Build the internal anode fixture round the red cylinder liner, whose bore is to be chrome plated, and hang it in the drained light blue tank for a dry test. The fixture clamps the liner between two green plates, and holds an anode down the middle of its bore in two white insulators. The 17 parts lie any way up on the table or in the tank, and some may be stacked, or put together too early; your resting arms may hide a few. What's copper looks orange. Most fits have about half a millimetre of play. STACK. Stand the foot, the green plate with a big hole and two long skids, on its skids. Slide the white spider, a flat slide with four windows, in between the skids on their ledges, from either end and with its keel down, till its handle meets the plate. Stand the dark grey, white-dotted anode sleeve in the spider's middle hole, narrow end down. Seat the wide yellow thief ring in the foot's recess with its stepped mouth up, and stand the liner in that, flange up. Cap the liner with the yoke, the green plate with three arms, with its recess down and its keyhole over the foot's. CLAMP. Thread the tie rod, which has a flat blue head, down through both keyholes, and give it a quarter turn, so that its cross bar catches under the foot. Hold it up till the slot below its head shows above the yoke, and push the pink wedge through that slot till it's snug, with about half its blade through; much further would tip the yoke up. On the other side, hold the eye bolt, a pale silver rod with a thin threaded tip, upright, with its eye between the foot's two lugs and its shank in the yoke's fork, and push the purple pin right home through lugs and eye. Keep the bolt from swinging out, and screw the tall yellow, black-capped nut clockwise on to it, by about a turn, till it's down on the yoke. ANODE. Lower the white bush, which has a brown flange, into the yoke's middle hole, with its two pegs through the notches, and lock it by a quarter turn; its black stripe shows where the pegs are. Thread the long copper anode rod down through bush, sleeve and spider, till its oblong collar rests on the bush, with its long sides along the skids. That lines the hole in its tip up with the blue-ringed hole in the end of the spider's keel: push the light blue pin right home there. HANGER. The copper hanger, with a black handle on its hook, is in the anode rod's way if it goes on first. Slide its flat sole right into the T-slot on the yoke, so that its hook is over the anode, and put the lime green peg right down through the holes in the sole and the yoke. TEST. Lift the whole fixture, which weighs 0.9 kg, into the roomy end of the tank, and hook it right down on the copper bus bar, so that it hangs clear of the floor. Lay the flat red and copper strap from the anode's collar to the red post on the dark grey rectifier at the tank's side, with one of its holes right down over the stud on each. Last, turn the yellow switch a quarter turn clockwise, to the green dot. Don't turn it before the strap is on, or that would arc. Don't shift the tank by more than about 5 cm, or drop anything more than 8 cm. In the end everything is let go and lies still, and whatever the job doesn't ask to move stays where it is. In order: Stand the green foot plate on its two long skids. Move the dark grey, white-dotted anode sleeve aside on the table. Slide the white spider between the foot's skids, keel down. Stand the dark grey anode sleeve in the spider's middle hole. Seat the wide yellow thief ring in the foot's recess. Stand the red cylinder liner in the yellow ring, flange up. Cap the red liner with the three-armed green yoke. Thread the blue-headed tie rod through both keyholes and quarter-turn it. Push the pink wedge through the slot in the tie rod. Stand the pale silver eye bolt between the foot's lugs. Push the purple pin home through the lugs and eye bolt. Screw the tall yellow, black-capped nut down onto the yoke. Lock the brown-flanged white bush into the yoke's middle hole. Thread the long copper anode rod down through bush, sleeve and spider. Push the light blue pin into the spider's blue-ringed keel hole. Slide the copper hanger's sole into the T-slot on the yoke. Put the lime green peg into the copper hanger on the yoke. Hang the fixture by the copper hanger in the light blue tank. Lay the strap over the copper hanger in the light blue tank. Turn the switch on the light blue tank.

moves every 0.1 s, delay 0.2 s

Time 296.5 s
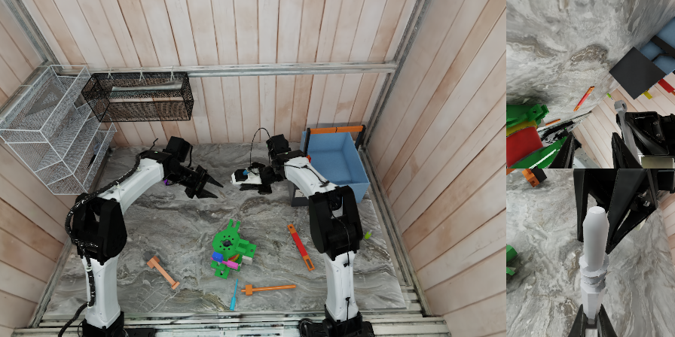C551 R483691386420560504478463590012 L467692382575566500548445568035

R485509511516489513490
R485513510513490512490
R486516508511491511490
R485518506509492509490
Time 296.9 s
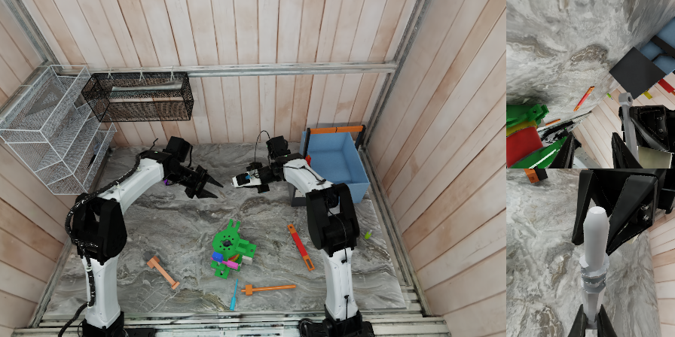C551 R480692389414551504473448581012 L467692382575566500548445568035

R484519505508493508490
R483520503507494507490
R482522502505495507490
R481524500504496506490
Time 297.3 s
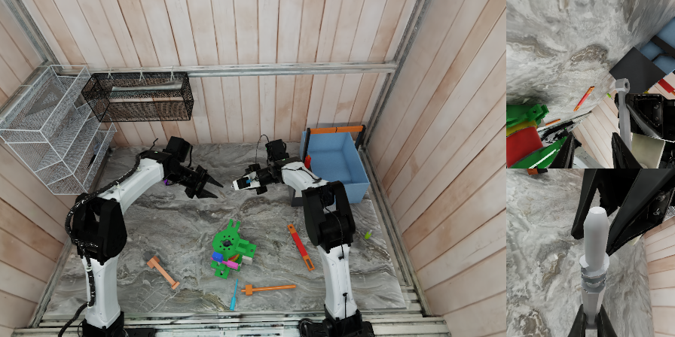C551 R479696391412547504472441576012 L467692382575566500548445568035

R478524498503496506490
R477524497502496506490
R478524497501497505490
R483518498501497505490
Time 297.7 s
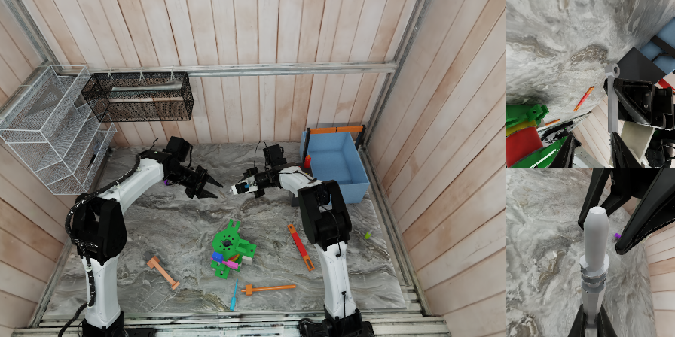C551 R476702392411546504472439574012 L467692382575566500548445568035

R487513498501498505490
R490508499501498504490
R491507499501498504490
R491507498500498504490
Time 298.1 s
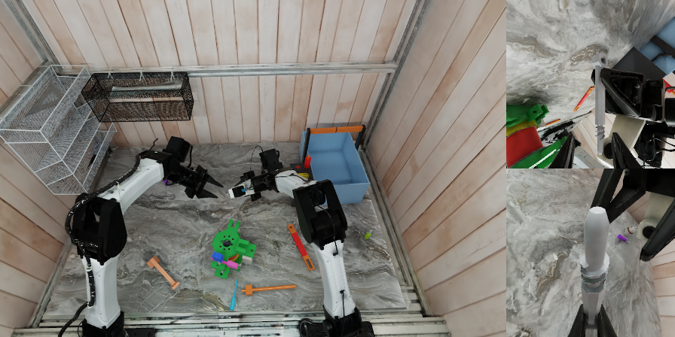C551 R473705392411545504472438573012 L467692382575566500548445568035

R491507498500498504490
R491507497500497504490
R493504497500498503490
R496500499
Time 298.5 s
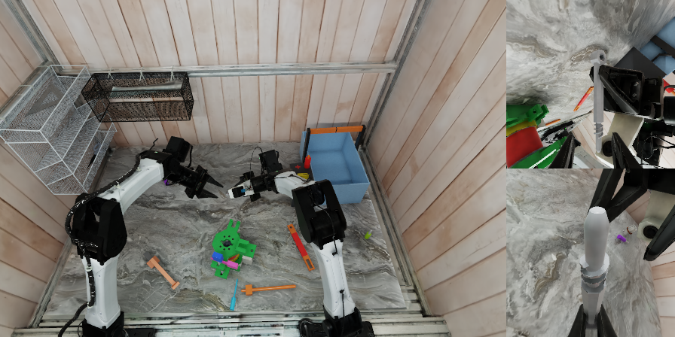C551 R472706392410544504473438573012 L467692382575566500548445568035

R499497500
R500496502
R501498501
hold
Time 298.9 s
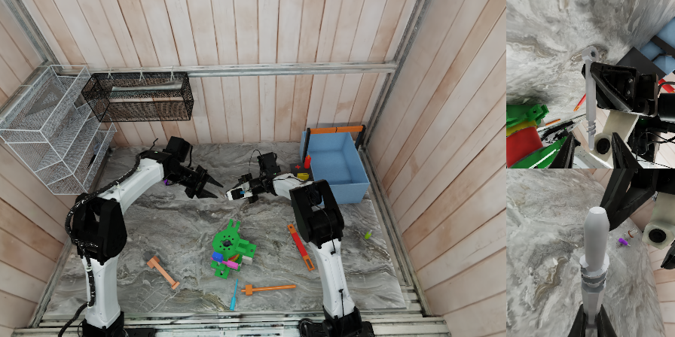C551 R471707391409542502473437573012 L467692382575566500548445568035

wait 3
L502503501
L505506501500501501500
L510510501
L514514501
L516516503
L517517502
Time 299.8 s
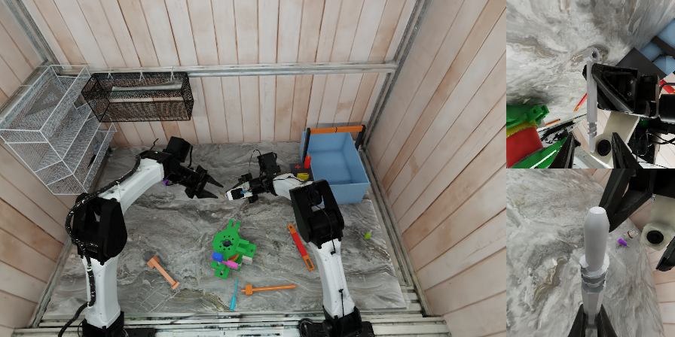C551 R471707391409541502473437573012 L467692383575566500548445569035

L515516502
L511515502
L508513502
L505511502
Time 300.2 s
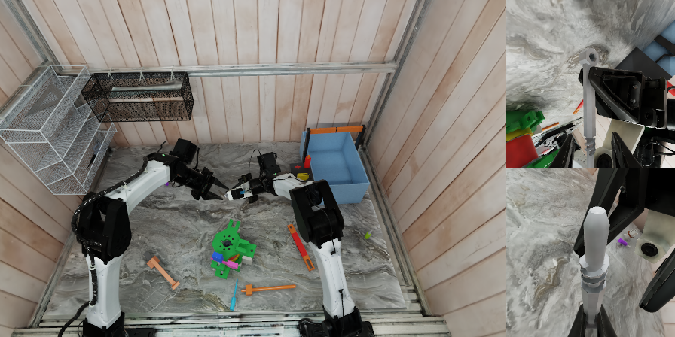C551 R471707391409541502473437573012 L471695383575566500548445568035

L504510501
L503509501
L503510500
L503509500
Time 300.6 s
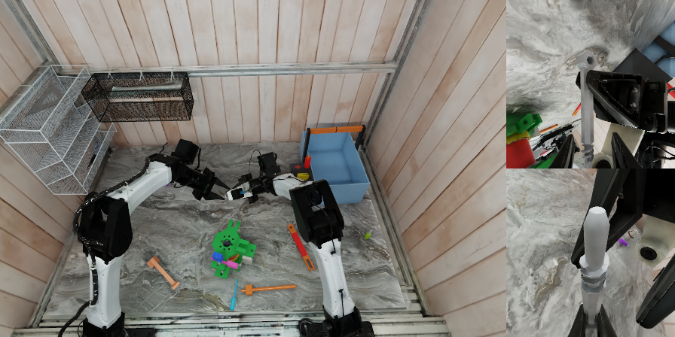C551 R471707391409542502473437573012 L472696383575566501548445568035

L503508499
L502505500
hold
hold
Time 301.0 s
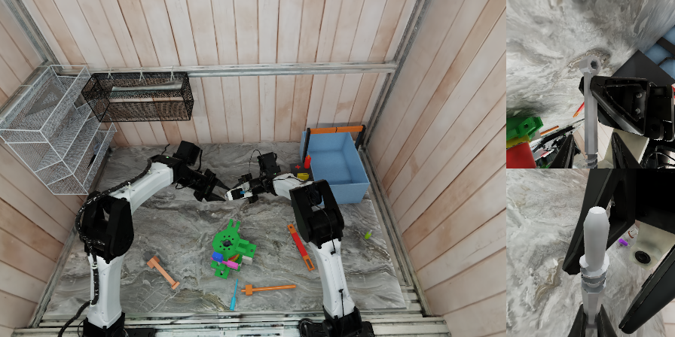C551 R471707391409542502473437573012 L473698383575566500548445568035

hold
hold
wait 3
L499499500499499499465
L499499500499499500465
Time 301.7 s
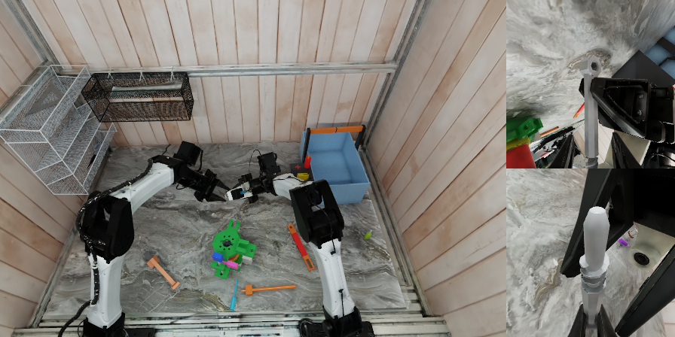C551 R471707391409542502473437573012 L473698383575566500549445568035

L500499500500500499487
L501499499500500499490
L501499500500500499490
L501499500500500499490
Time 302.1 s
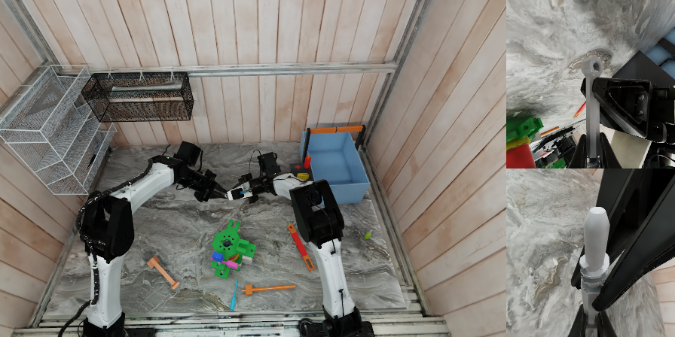C551 R471707391409542502473437573012 L473698383575567500548446568011

hold
hold
hold
hold
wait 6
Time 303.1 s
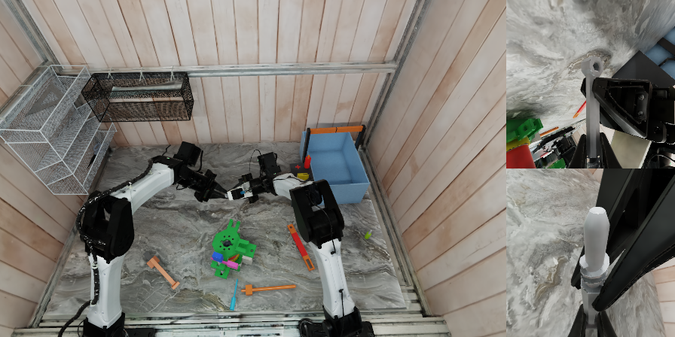C551 R471708391409542502473437573012 L473698383575566500548445568011

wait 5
R499499500500500500523
R499499500500500500523
R499499500500500500518
hold
hold
hold
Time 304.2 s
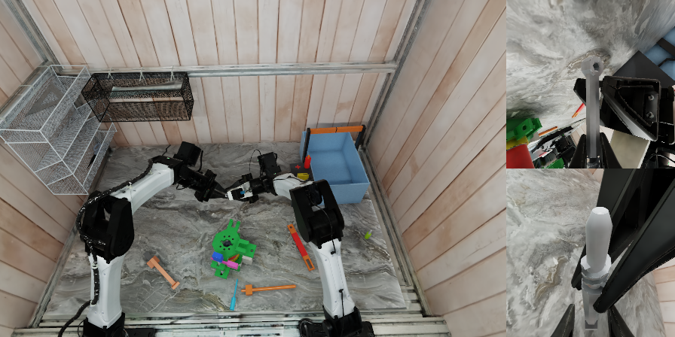C551 R471707391409542502473437573033 L473698383575566500547446569011

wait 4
R500499500500502501500 L500500500500498499490
R500499500500505502500 L500500500500496497490
R500500499500510503500 L500499500500493494490
R500501498499514504500 L501493502502489491490
R498496503501518505500 L502486504503487488490
R497491508503521506500 L503481508504485486490
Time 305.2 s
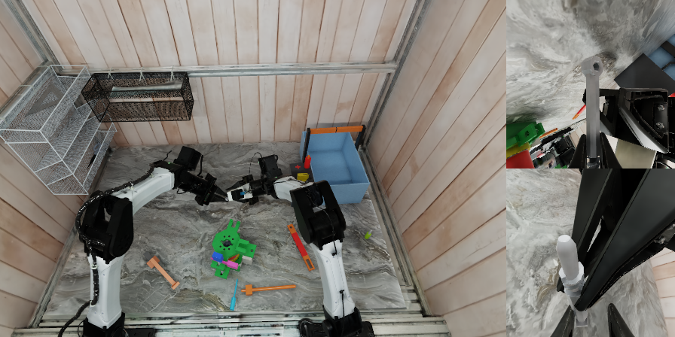C551 R471708390409541506478439576033 L473703382576564501544446572011

R498488511505522507500 L504478512505484485490
R498488512506522507500 L504478513505484485490
R499488513506521507500 L504478513505486486490
R500488513506520506500 L504477513505487487490
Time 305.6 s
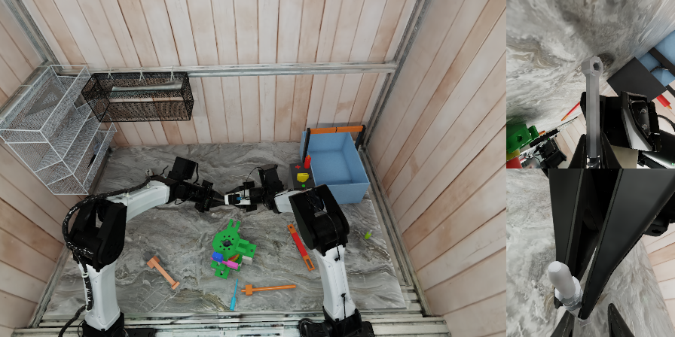C551 R471709387410538520493440580033 L473704380581557511529443577011

R501488513506515505500 L504477512505491490490
R503489512506511503500 L503477511505494493490
R503491511505507502500 L502478511505496495490
R504494508504505501500 L501481508505497497490
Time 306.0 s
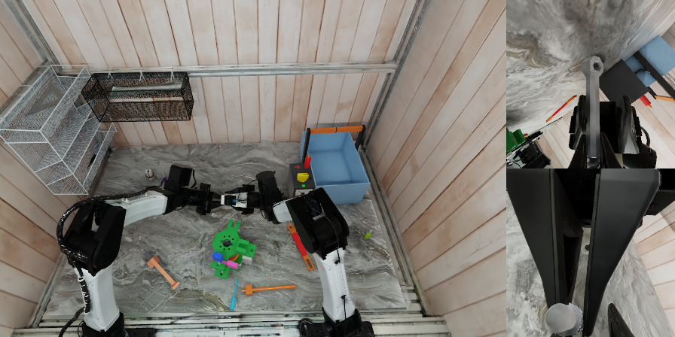C551 R470708388412534534507439579033 L473703381584550520515441579011

R504497505504504501500 L501483506504498498490
R503498504504503501500 L501484505504498498490
R503499503503503500500 L500486504504498498490
R502500502 L500490504503498499490
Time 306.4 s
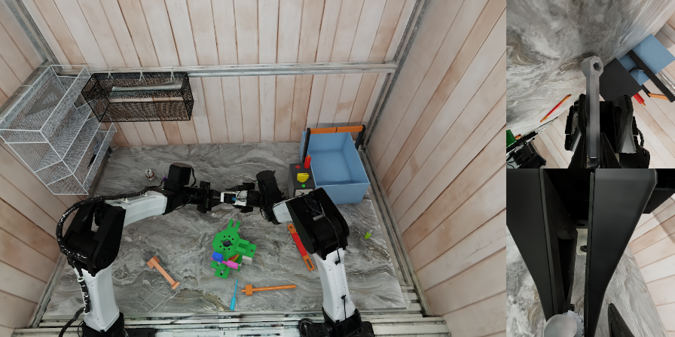C551 R470706390413532537510437577033 L474701382585547522513440579011

R502501501 L500496503
R501502499 L500500503
R501503499 L499502502
R500502499 L499502502
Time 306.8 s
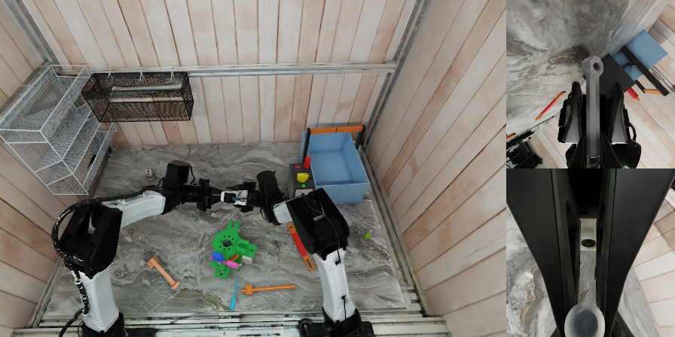C551 R470705391414531540512435575033 L474698383586545524511438578011

R500501499 L499502502
hold
hold
hold
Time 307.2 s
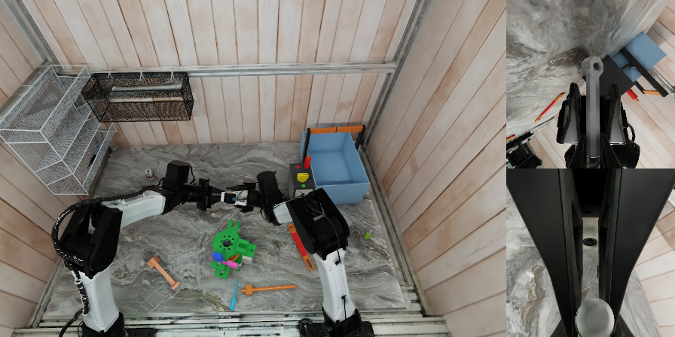C551 R470706391414531540512436575033 L474698383585546525510438577011

R500501499499499500468
R500501499499499500468
R500501499500499500487
R500501500500499500490
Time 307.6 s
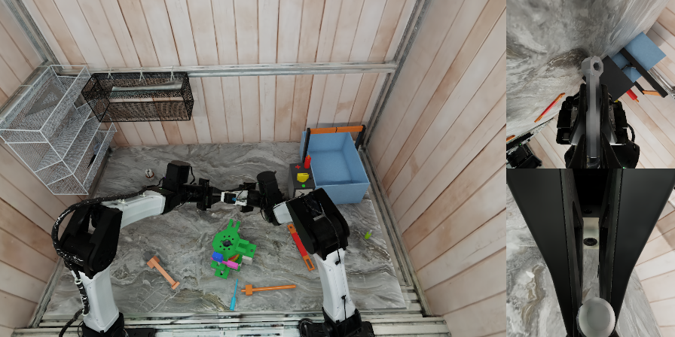C551 R470706391414531540512436576013 L474698384585546526510437577011

R500501499500499500490
R499501499500499500490
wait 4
L500501499500501500518
L500501499500501500518
L501501499500501500515
hold
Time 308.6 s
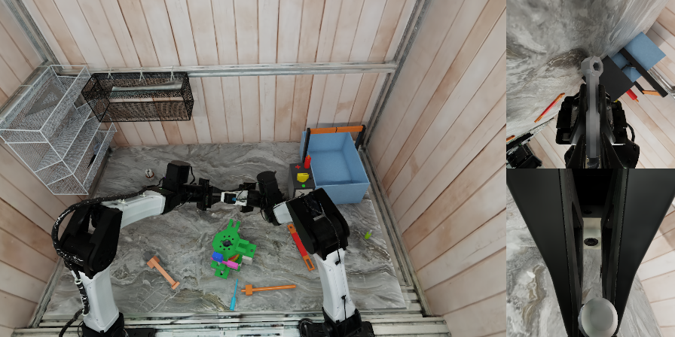C551 R470706390414531540512436576011 L474698384585546526510437577020

hold
R501501502
R501501502
hold
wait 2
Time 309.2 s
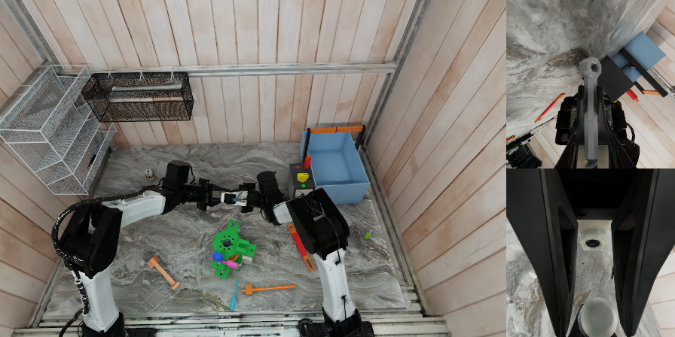C551 R470706390413531539511436576011 L474698384585546526511437577028

R504500498498500499490 L488495496
R508500495495498498490 L477489493
R508499492493497497490 L471490487512508503500
R508496492492495497490 L468491480524516506500
R506491493493495497490 L476498474537526509500
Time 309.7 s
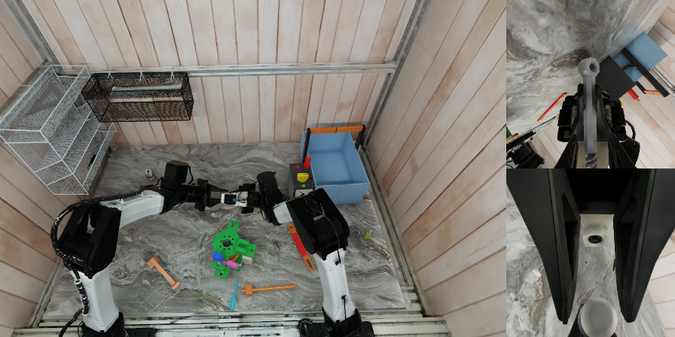C551 R471708389414534537509438578012 L471698383585546525512437577028

R505488493493494498490 L485506472543532511500
R504489491493494498490 L489512471547536512500
R505490490492494498490 L490514471550537513500
R505491489491494498490 L488515471551537513500
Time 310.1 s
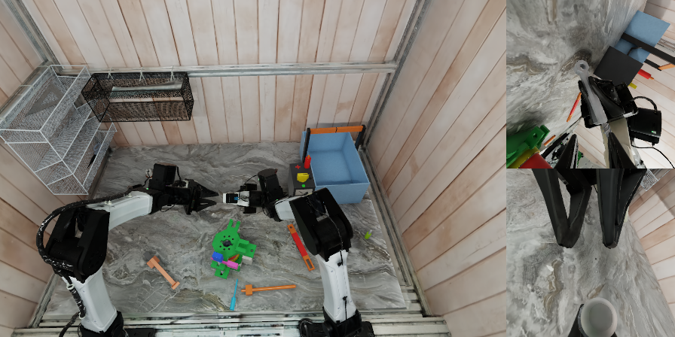C551 R472708387414540531504444583012 L464698378586546520532418548028

R505491488491494498490 L487517471551537513500
R505490487490494498490 L487517471551537513500
R506490486490494498490 L487516472552538513500
R506490486490494499490 L487516471552538513500
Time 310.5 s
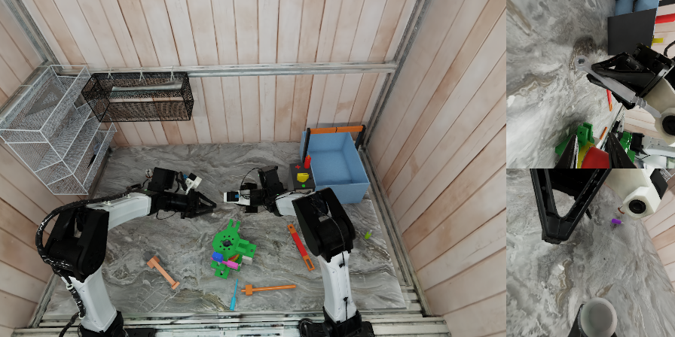C551 R473708385414545523498452587012 L461703372586550512551415491028

R506490485490494499490 L486516472552538513500
R506491485490494500490 L486515474552536513500
R506491485491495500490 L485515477551535514500
R506491485491495501490 L486514480546531513500
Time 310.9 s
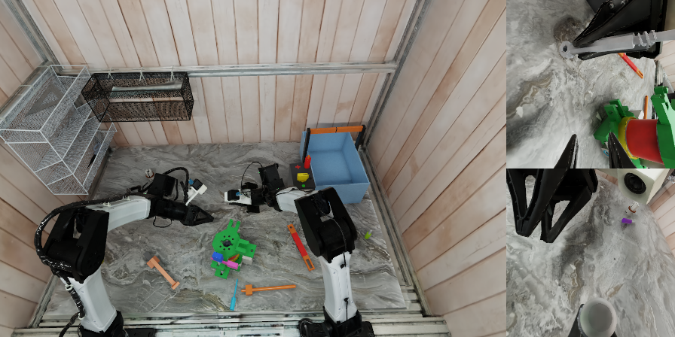C551 R474707382414549515493460591012 L459708364583555505545438435028

R506491486491495501490 L487513482542528512500
R505490487492495501490 L489511484535523511500
R504491487492495502490 L491510487530519509500
R504493486491496502490 L493505493521513507500
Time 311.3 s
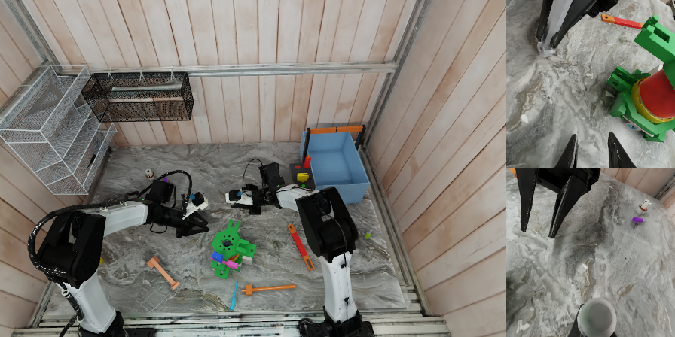C551 R475708379415551508489467594012 L456712359579561505524477406028

R505495486491496502490 L495503497514507505500
R505496487491496502490 L496501498508503503500
R505496487491496502490 L497500497505501502500
R505498487490496502490 L497500496503500502500
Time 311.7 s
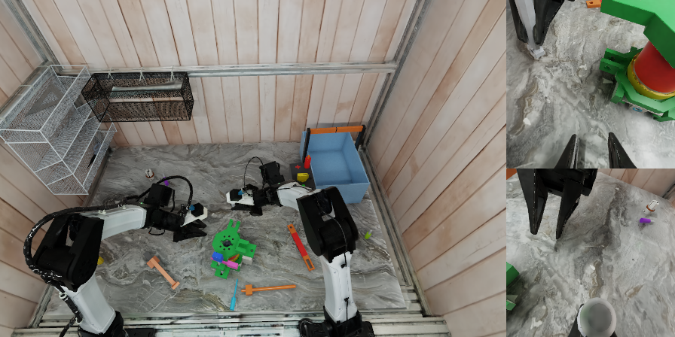C551 R476707377414552502486473595012 L454714357577563507512496401028

R505500485489496502490 L497500496
R505502485489496502490 L498500497
R505505485488496502490
R505506485488496502490
